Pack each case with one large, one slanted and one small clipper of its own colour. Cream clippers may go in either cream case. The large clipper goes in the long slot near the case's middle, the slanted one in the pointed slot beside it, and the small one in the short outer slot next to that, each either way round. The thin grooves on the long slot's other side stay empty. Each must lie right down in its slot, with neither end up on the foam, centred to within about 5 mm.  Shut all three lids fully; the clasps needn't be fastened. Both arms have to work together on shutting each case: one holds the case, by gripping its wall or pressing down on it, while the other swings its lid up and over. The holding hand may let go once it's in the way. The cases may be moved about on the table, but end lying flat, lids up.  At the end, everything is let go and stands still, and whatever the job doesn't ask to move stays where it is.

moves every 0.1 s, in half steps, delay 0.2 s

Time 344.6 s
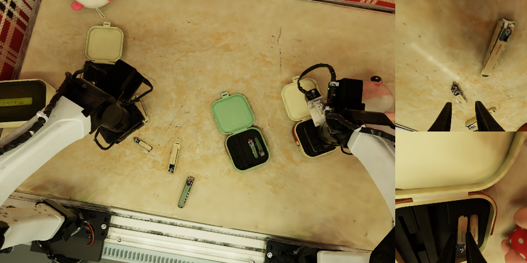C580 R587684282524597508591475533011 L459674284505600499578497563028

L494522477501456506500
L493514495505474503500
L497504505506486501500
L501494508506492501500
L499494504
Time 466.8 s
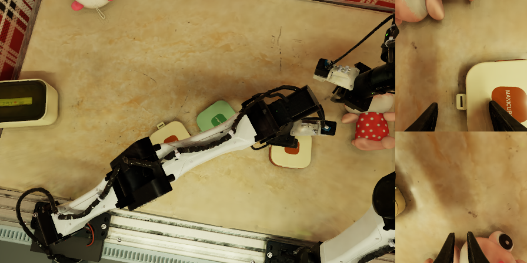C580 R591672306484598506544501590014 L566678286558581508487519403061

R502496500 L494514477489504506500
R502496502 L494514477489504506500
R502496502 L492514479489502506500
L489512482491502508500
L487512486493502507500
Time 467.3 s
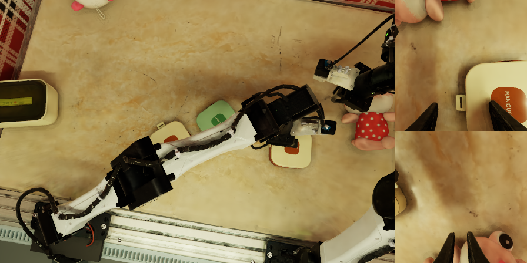C580 R591671306484599506543502590014 L566678286559581506486518402061

L490512488495502507500
L490510491497500507500
L493510493
L493510495
L495508497
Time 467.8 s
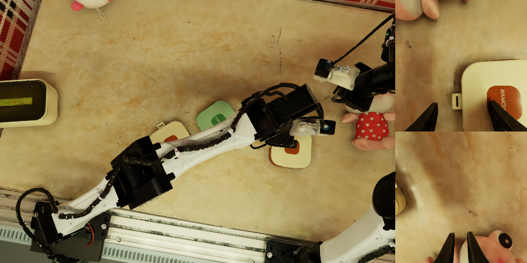C580 R591671306484599506543502590014 L566679285558582504486514402061

L495508497
L498508498
L498508498
L498506498
L500506498
L498506498
L498506498
L500506498
L499506496
L499506496
L499506496
L499506496
L495496497
L491484497
L467452496499490504500
L442420494499482508500
L399406491498470514500
L376388499500458512500
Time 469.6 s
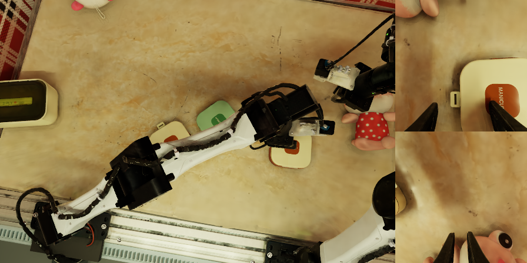C580 R591671306484599506543501590014 L563679284555583503487512402061

L366388509503450506500
L372384520508444497500
L383384530510442488500
L390392533510440486500
L409400540509444484500
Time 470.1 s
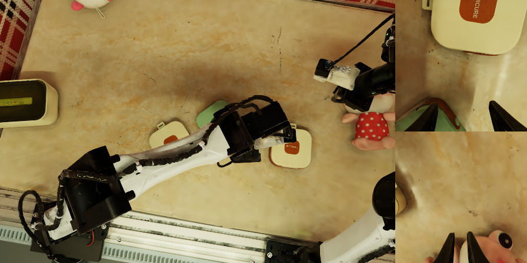C580 R591671306484599506543501590014 L532678276529595508506506400061

L424410539509450484500
L459416535511462480500
L485422533512474476500
L510422533514482473500
L520424535513488471500
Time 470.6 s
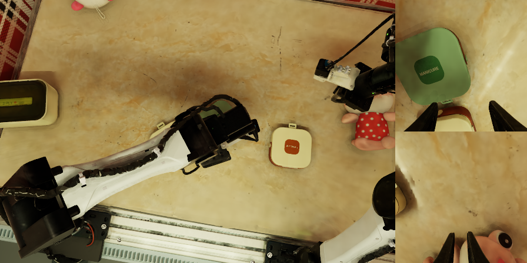C580 R591671306484599506543501590014 L511674276517598513531507405061

L526422536513490471500
L526422536513492471500
L528422534515492471500
L528420536515492469500
L528424534513492471500
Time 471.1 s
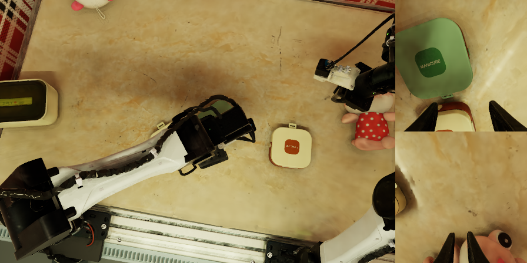C580 R591671306484599506543501590014 L509674276516598514534507406061

L527440526512496476500
L523464514507498485500
L519480507505500491500
L517482505505500491500
L515482506503502491500
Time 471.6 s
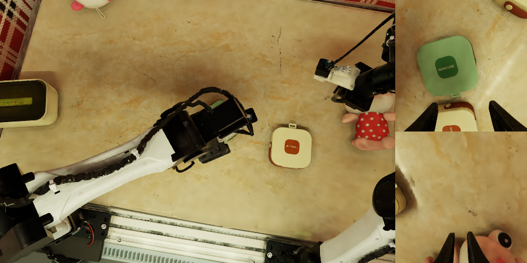C580 R591671306484599506543501590014 L511666279524595519538508408061

L513484506503500493500
L509486503
L506490499
L500496498
hold
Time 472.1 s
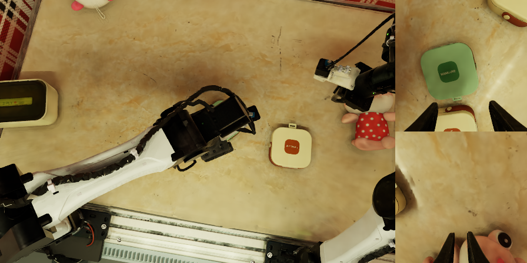C580 R591671306484599506543501590014 L513665280527594520539509408061

hold
hold
hold
hold
hold
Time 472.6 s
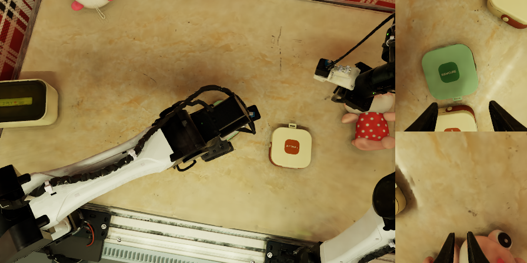C580 R591671306484599506543501590014 L513664280528594521539509408061

hold
hold
hold
hold
hold
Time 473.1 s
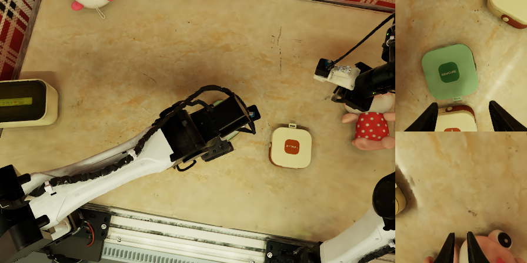C580 R591671306484599506543501590014 L513664280528594521539509408061

hold
hold
hold
hold
hold
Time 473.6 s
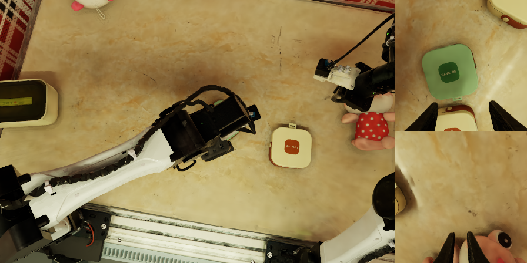C580 R591671306484599506543501590014 L513664280528594521539509408061

done
